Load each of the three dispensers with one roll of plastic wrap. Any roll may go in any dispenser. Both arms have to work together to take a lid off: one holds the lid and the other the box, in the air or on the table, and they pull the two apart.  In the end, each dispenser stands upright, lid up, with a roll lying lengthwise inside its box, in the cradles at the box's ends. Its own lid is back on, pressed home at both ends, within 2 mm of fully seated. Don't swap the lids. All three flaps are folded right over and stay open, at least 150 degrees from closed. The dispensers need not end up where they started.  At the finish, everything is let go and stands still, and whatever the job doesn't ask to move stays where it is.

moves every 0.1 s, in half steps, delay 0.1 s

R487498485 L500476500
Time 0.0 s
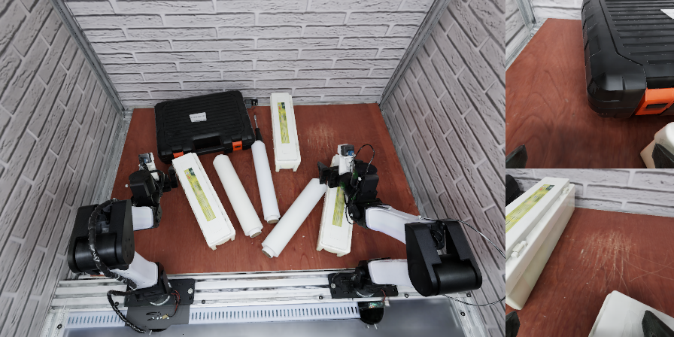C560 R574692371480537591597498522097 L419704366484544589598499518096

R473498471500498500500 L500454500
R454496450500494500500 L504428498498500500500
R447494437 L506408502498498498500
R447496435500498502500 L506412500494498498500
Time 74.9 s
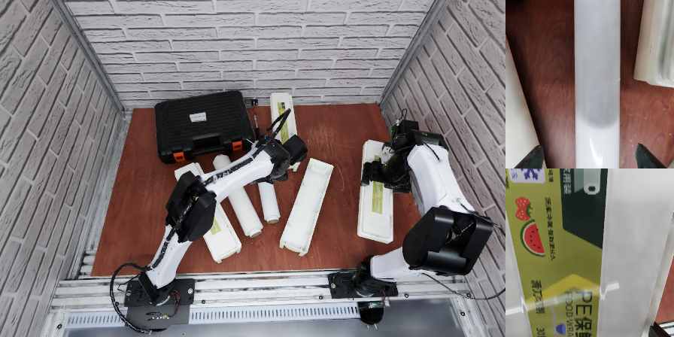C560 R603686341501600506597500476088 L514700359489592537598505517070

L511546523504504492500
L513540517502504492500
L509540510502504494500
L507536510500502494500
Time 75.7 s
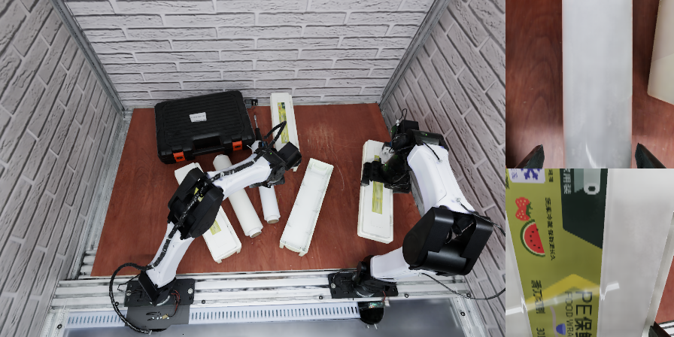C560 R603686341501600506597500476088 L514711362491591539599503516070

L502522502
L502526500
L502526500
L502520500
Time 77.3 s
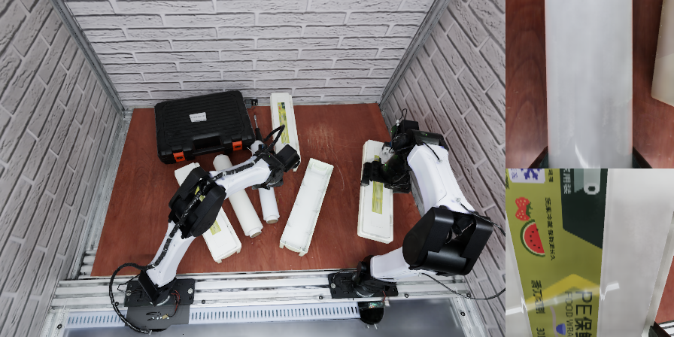C560 R603686341501600506597500476088 L515715362493592539599501515054

L496498500500500502460
L496500500500500502460
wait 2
L498490492
L499478484
L501442478
L499406474
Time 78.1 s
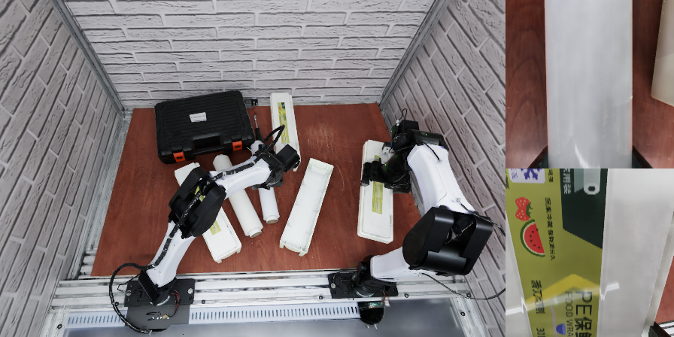C560 R603686341501600506597500476088 L515714362493592538599501515054

L499364476
L507324488506500496490
L516340503513498489490
L514356505515498487490
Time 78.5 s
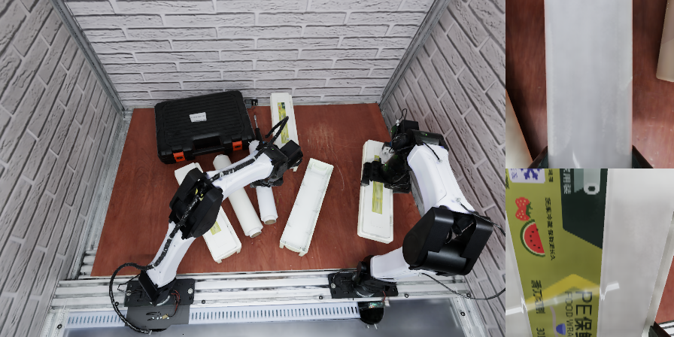C560 R603686341501600506597500476088 L514702360489593534599507514054

L506380496510498491490
L504402494510498493490
L510416500513498489490
L512438503513498489490
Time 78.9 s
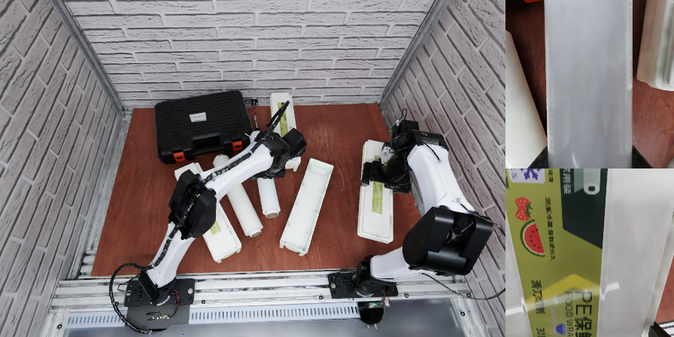C560 R603686341501600506597500476088 L514694359488593533599508514054

L512442503513498489490
L516440505515498487490
L518440507515498487490
L518442509515498487490
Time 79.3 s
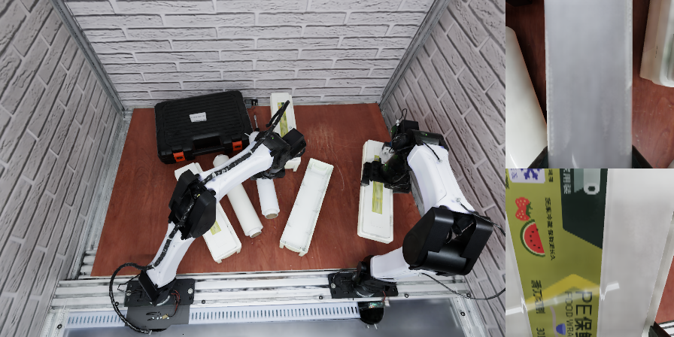C560 R603686341501600506597500476088 L513694358487594533599508515054

L514446509515498489490
L506458506510498491490
L500478506506498496490
L498496506
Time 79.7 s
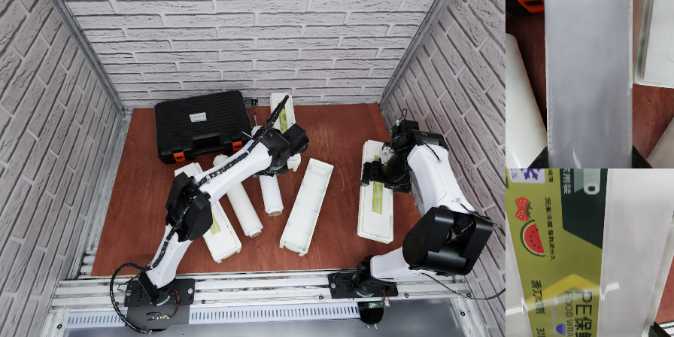C560 R603686341501600506597500476088 L515686359493592538599501515054

L498510506
L496514504
L498514504
L498514504
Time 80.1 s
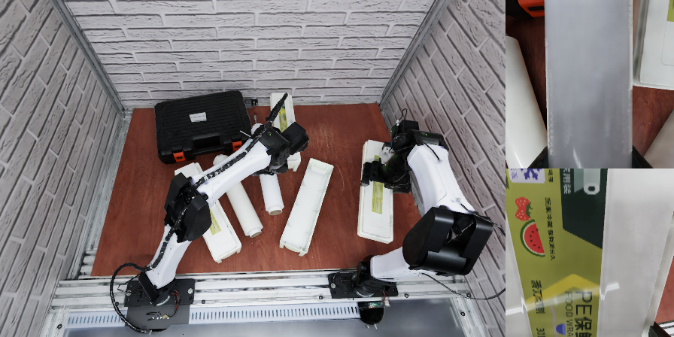C560 R603686341501600506597500476088 L515685359493592538599501516054

L498514504
L500512502
L500512502
L500512500
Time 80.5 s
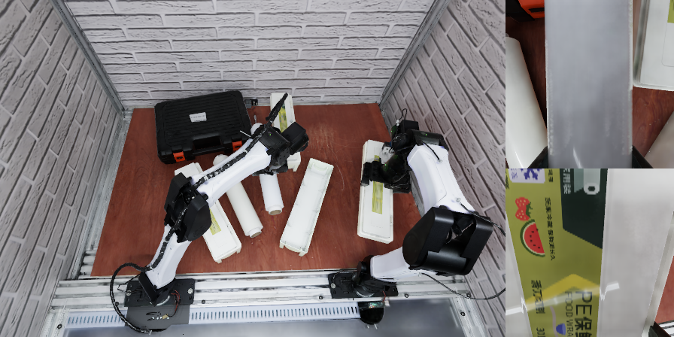C560 R603686341501600506597500476088 L515685359493592539599501516054

L500512502
L500510500
L500506500
hold
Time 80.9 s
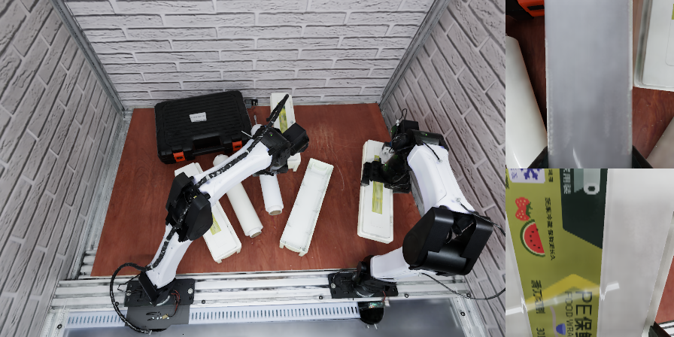C560 R603686341501600506597500476088 L515687359492592538599503516054

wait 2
L514498491500506498490
L527498485500512498490
L549500472500524498490
L574498460500534498490
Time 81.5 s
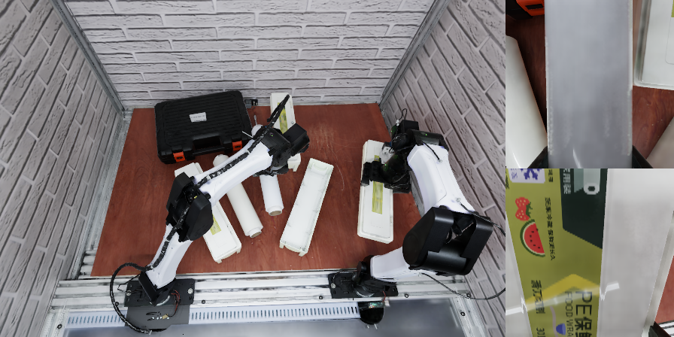C560 R603686341501600506597500476088 L516687358492592538599503513054

L580500456500536498490
L588500456500536496490
L586504456498538498490
L580504460498536498490
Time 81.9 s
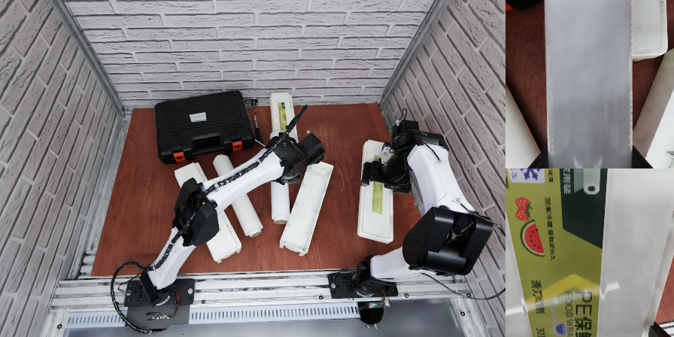C560 R603686341501600506597500476088 L529686352499591540600503495054

L580504454496538498490
L581506448494538498490
L579504450494538498490
L556504463494528498490
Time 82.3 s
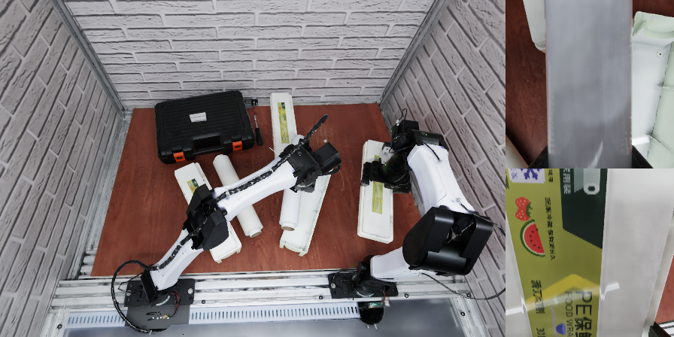C560 R603686341501600506597500476088 L541686346506591541597504478054

L546514466494524498490
L537520472492520498490
L539522472494518498490
L541522474494516496490
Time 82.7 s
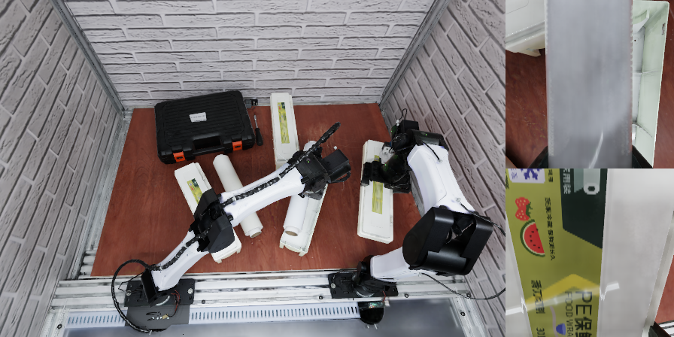C560 R603686341501600506597500476088 L545688343508592539595505469054

L543518474494516496490
L537508480496512492490
L531506485496508492490
L521510487496506492490
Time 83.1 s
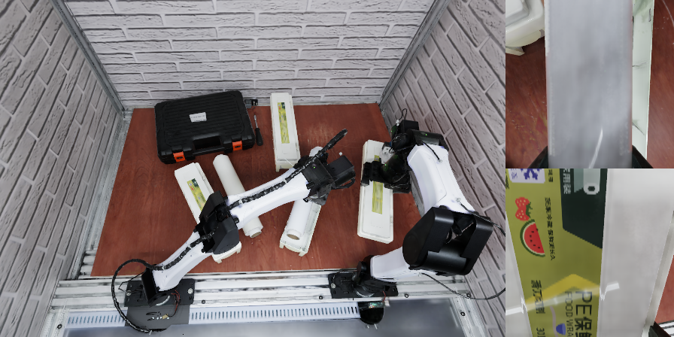C560 R603686341501600506597500476088 L549690340509592539593505465054

L521516487496506494490
L521522487494506494490
L521520485494506494490
L519518485496506494490
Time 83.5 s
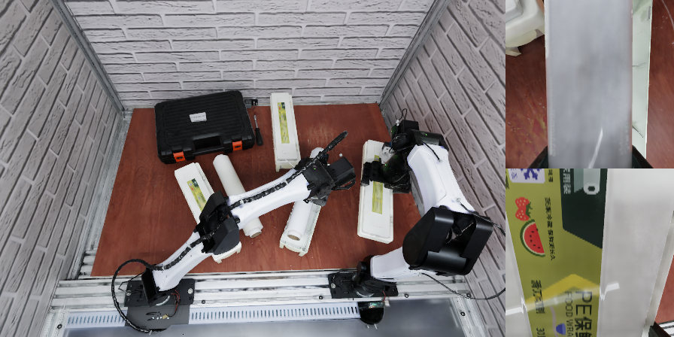C560 R603686341501600506597500476088 L550692341510592539593505465054

L517516485494506494490
L515510485494506494490
L517500487496506494490
L517498487496506494490
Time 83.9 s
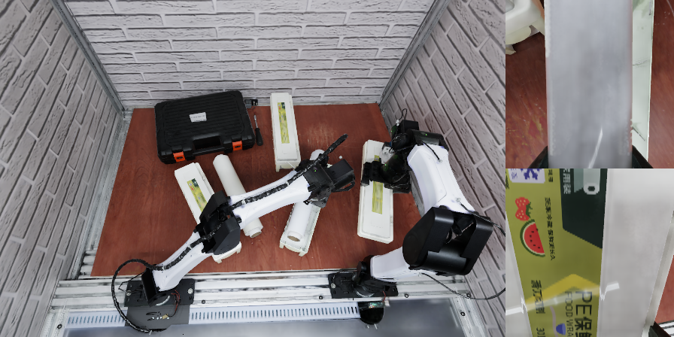C560 R603686341501600506597500476088 L550694340510592538593505464054

L515498487496504494490
L513498489496504494490
L508500492496504496490
L504498494
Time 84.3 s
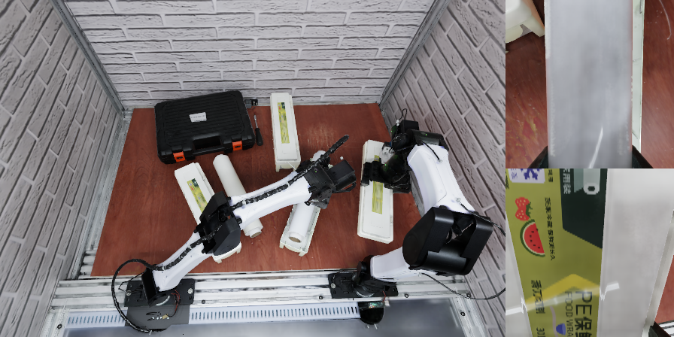C560 R603686341501600506597500476088 L551695339512592537593503463054

L500494498
L500494500
L500492502
L498492502
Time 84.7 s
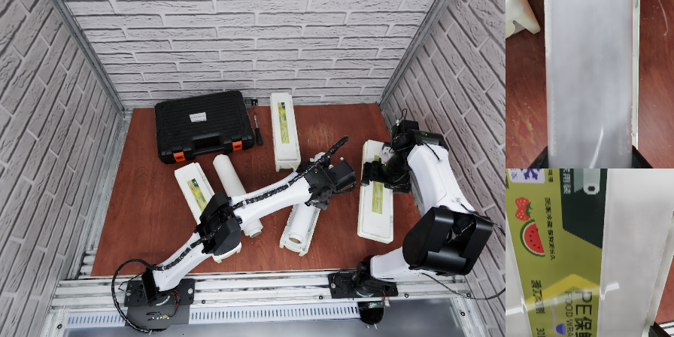C560 R603686341501600506597500476088 L552695338512593536592502462054

L498494502
L498494502
L500494502
L500494502
L500494502
L500496500
L502496498
L504502494502500498490
L506506490
L506518490
L506522490
L506526494
L506526498504498494490
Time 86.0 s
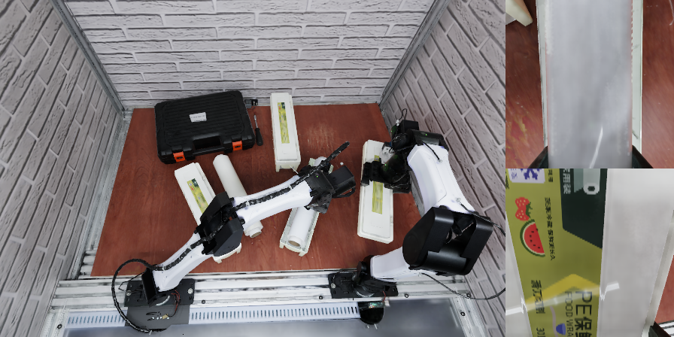C560 R603686341501600506597500476088 L552701337511593534592504461054

L506524502506498492490
L508520502506498492490
L510508504506498492490
L510504504506498492490
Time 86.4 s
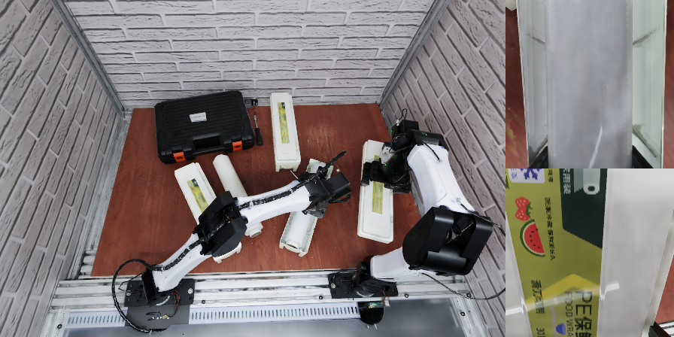C560 R603686341501600506597500476088 L551707336511593534592504461054

L508504502506498494490
L504508502504498496490
L502508500
L502506500
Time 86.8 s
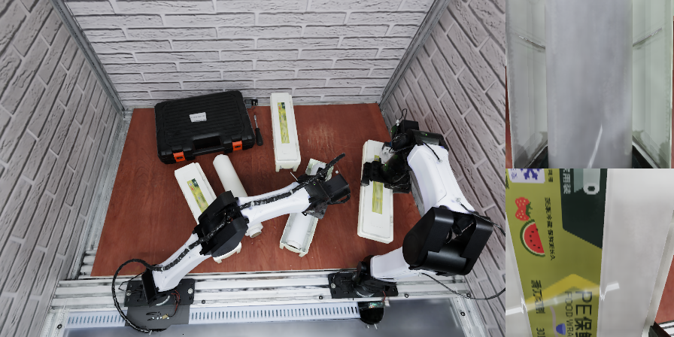C560 R603686341501600506597500476088 L552709337513593535592502461054

L500510500
L498514498
L498514498
L496512498
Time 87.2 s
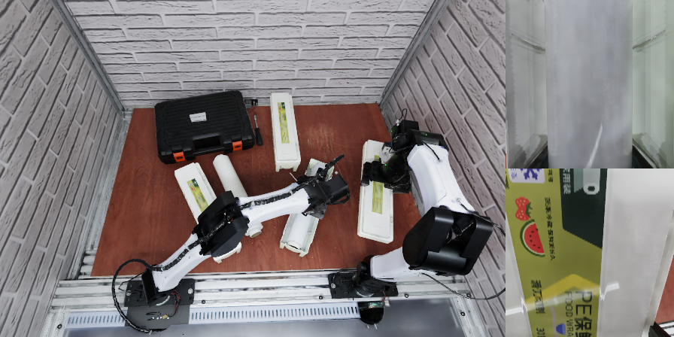C560 R603686341501600506597500476088 L553710337514592536592501461054

L496510498
L496510498
L496510496
L496510496
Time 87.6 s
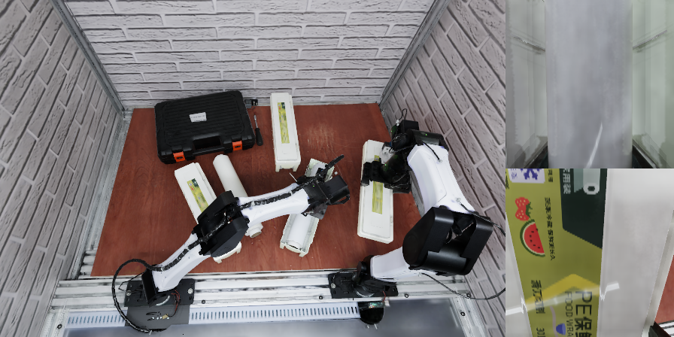C560 R603686341501600506597500476088 L553710337514592536592501461054

L496510496
L494508498
L494510498
L496508498
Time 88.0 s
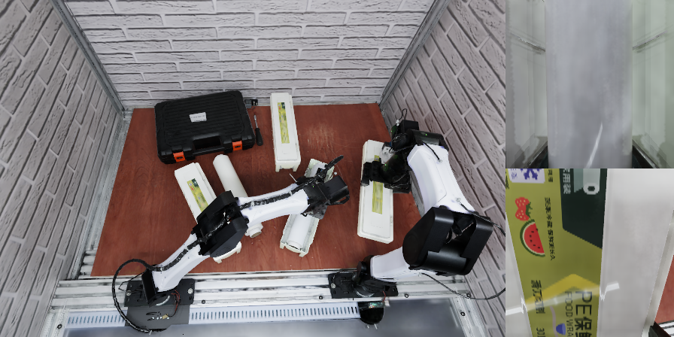C560 R603686341501600506597500476088 L553710337515592537592501461054

L496508498
L496508498
L496508498
L496508498
L496508498
L496508498
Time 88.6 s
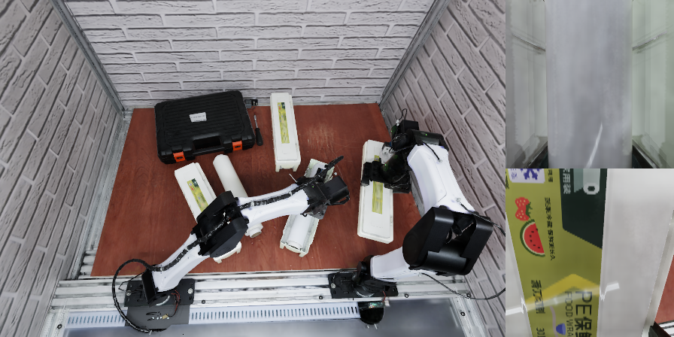C560 R603686341501600506597500476088 L553710337515592537592501461054

L496508498
L498506498500500502514
L500502500500500502506
L500502500498500502505
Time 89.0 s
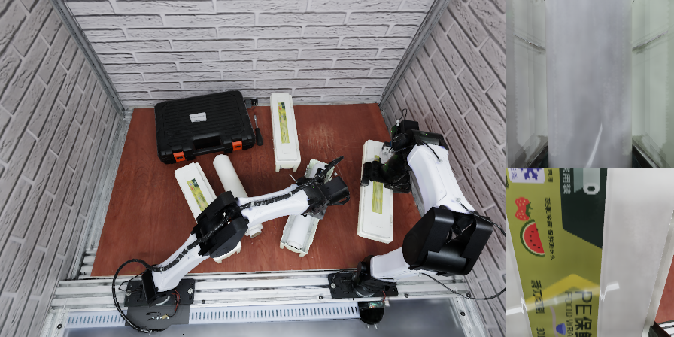C560 R603686341501600506597500476088 L553709337514591539592502462063

hold
L502494498
L504484496
L504460494
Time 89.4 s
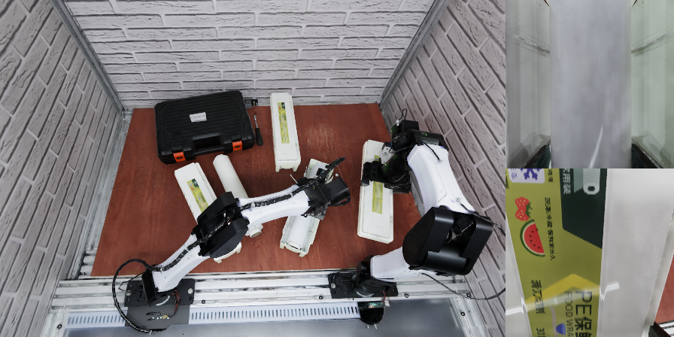C560 R603686341501600506597500476088 L553708337513591539592503462060

L502442490
R484502499 L499426488
R470504499500502500490 L493416484494502498500
R466504496 L487428485494502500500
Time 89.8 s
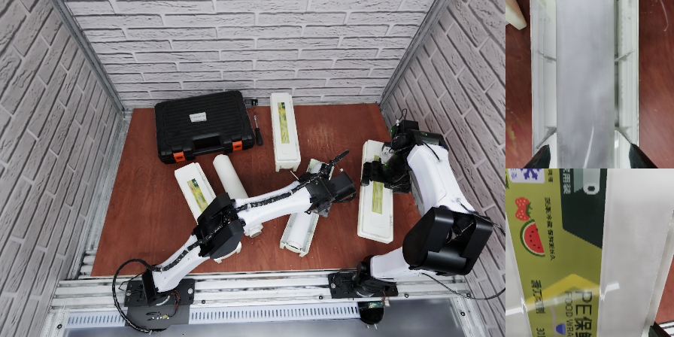C560 R601686342501600506597500476088 L554698336515590540592502462060

R444508491500506500490 L464440492492500496500
R429510486500510500490 L448446499493500488500
R417510486502512498490 L438444505491500482500
R414508488504514498490 L437452517491500472537
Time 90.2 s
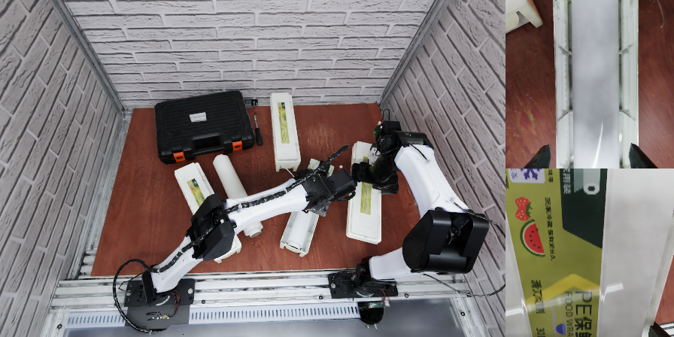C560 R590688341501600504597500477088 L546692334514591538593502462060

R418508488504518498490 L440462529492500464537
R418508490504520498490 L437478529492502462520
R418508490504520498490 L442480529492504458500
R418510490504520498490 L450476530494508456500
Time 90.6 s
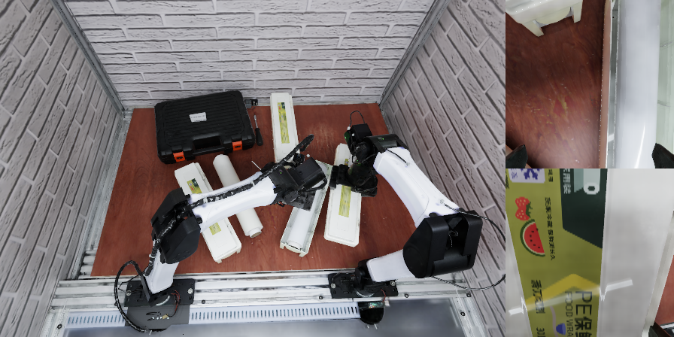C560 R575689339501600505597500475088 L531690338522590537594490467096

R420514490502520498490 L454470530496508454500
R422518494502520498490 L455470528496510454500
R428520496502520496490 L459470524496510456500
R438514501504518496490 L465472520498512460500
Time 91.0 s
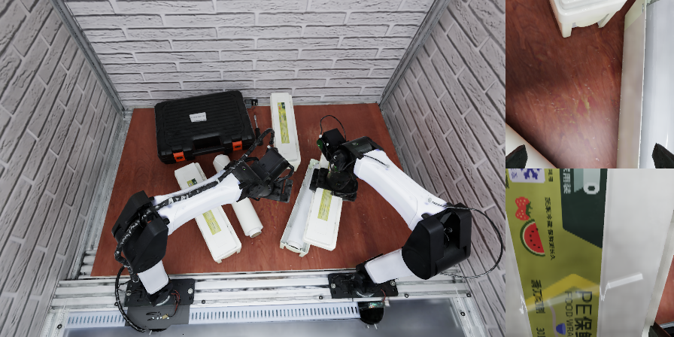C560 R561691336502600504596500470088 L518688342536586536592474470096

R452508506506518498490 L479472515500514464500
R467512510506514498490 L489476511499514470500
R477518511506512498490 L498476508499514474500
R484522509504508498490 L500478506499512476500
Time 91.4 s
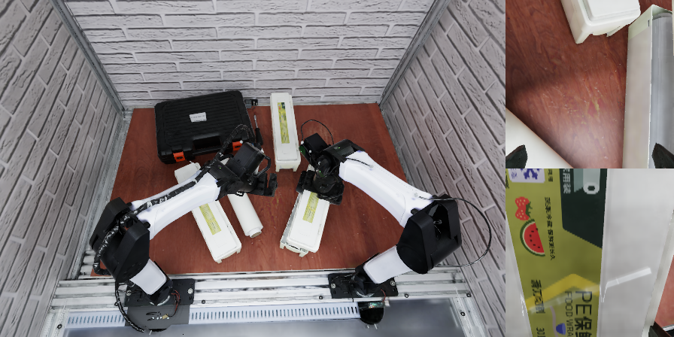C560 R555693336502600505594500465088 L511687344545582536589465471096

R488524505504506498490 L498480504499512478500
R492524504502504496490 L500480504501512480500
R498528500 L506480504501510484500
R500528498 L510482502501510486500
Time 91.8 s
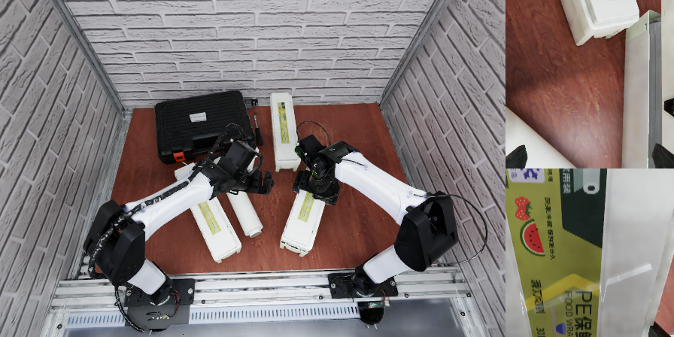C560 R553696337501600506593501464088 L509687345548580535587460470096

R504530498 L512484501501510488500
R504526498 L510484500501510488500
R504520498 L510484500501510488500
R504514498 L510484500501508488500
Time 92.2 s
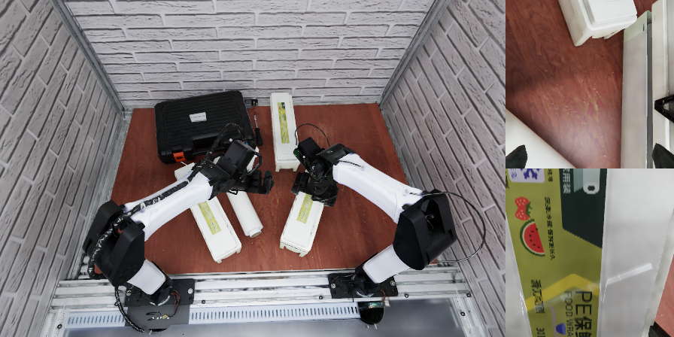C560 R553698337501600506593501463088 L510686345550580534586459469096

R504512498 L508486500500508490500
R504512496 L508490498500506492500
R504512496 L504494498
R504510496
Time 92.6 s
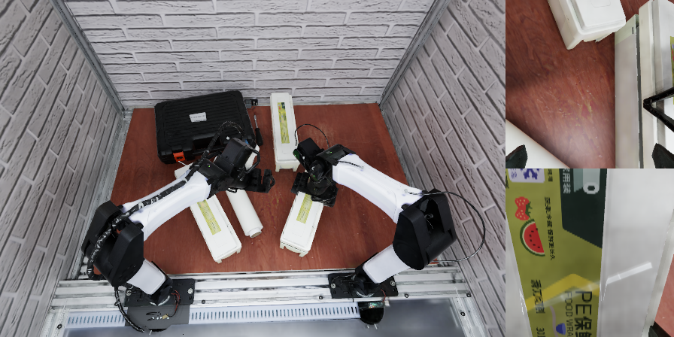C560 R553699337502600507593500463088 L511684345554577533583456467096

R502506498
hold
hold
hold
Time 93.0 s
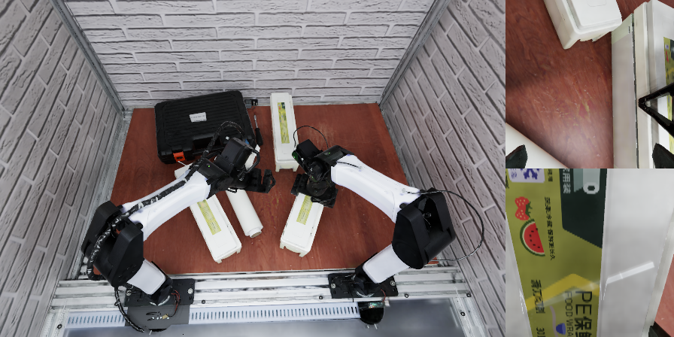C560 R553700337503600507593499463088 L511684345555577532583455466096

hold
R504504498
R506508500
R506510500
R504510502
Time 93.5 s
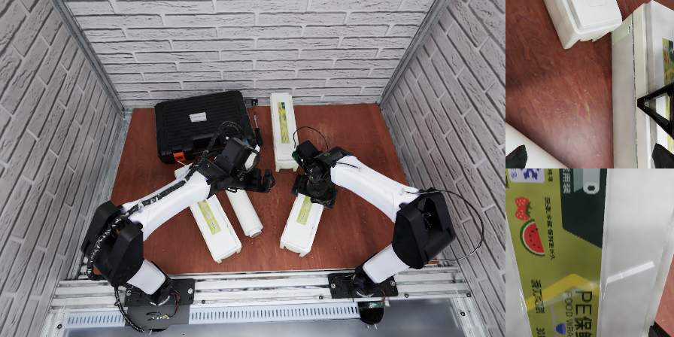C560 R553701336504600506593499463088 L511684345555577533583455466096

R502512504
R502514504
R502518504
R504520502
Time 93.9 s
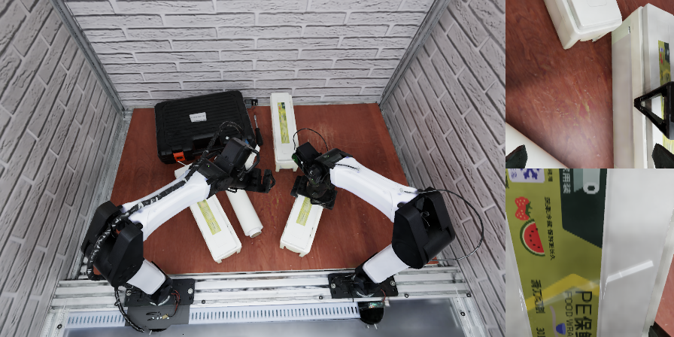C560 R553703337503600507593500463088 L511684345555577533583455466096

R504518502
R506522500
R506528500
R506534500
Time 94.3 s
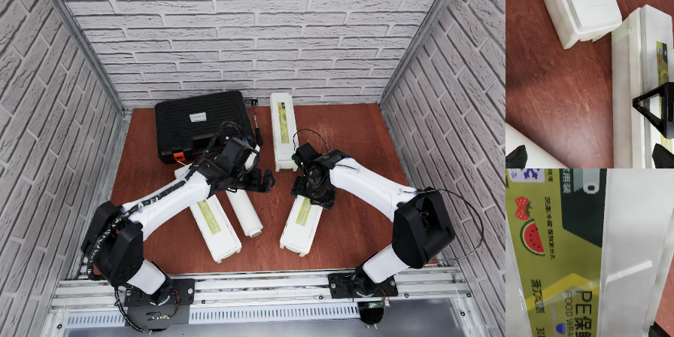C560 R553703337503600507593500463088 L511684345555577533583455466096

R506536500
R506534500
R506530500496500500490
R506530498
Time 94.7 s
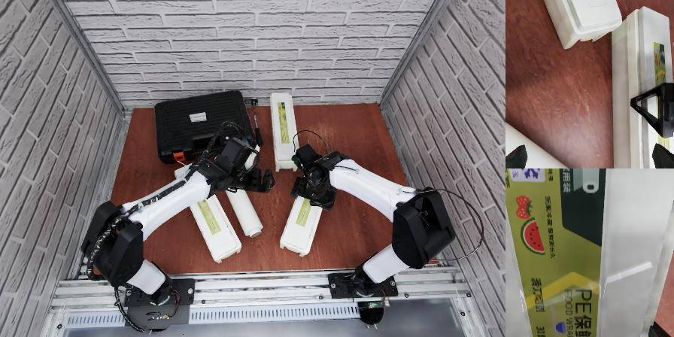C560 R553704337503600508593500463088 L511684345555577533583455466096

R504530498490500502490
R502530496486500505490
R502532496486500505490
R504532498486500503490
R504530498492500502490
R504530498498500500490
R504530498
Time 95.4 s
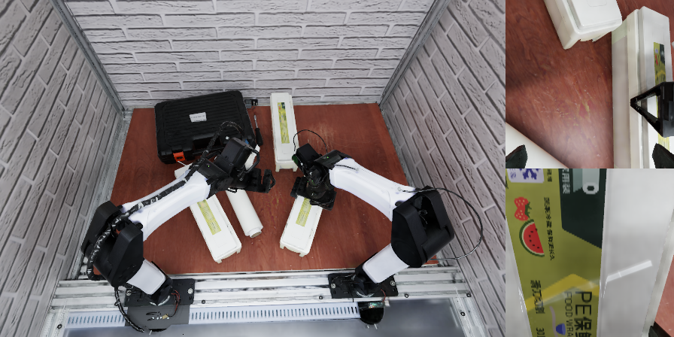C560 R553704337502600507593500463088 L511684345555577533583455466096

R502530498
R504530498
R504530498
R504530498
R504530498
R504530498
R504530498
R502530498
R502530498
R504530498
R504530498
R504530498
R504508498 L505502488506496502500
R504484498 L509502476512494505500
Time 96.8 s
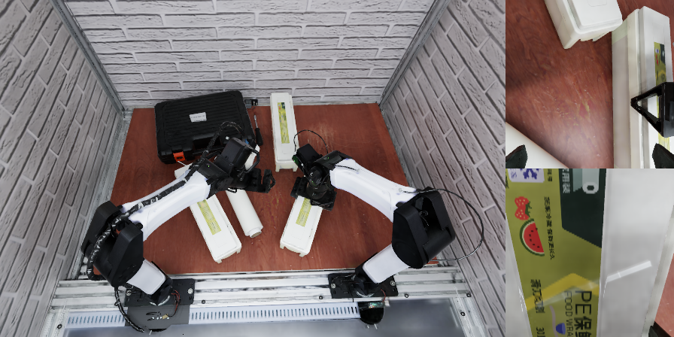C560 R553704337502600507593501463088 L510685345554577533583455467096

R518484499496496500490 L516500455524486509500
R532486502496492500490 L529494439535482512500
R560486503498484500490 L531490437541476512500
R582488502498480500490 L527488449546468510500
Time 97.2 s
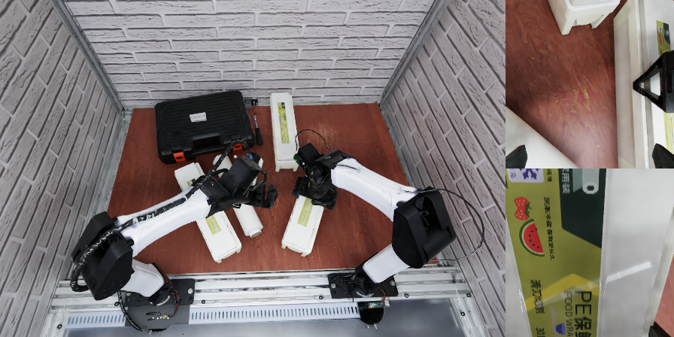C560 R556704338503600506594500465088 L514687332548577542587466464096

R568488497498480500490 L513488481538468506500
R570488495500474500490 L509488482538466506500
R574488498500470502490 L509488474540466508500
R562488495500472502490 L509488476534472506500
